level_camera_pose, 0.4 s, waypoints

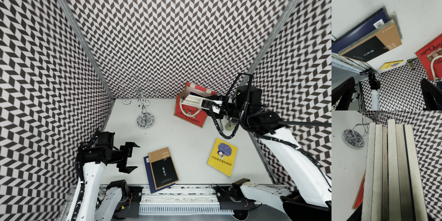R 190 422 381, -58 44 69, 23 -72 65, 50. L -161 626 193, 58 78 24, 7 -34 94, 93. Camera 796, -1 78 63, 100 1 0
R547606345442544569523428565050 L460656298558578524507466594093

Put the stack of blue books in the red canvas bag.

R554598370463555575534433566010 L456680296540591513477496597093
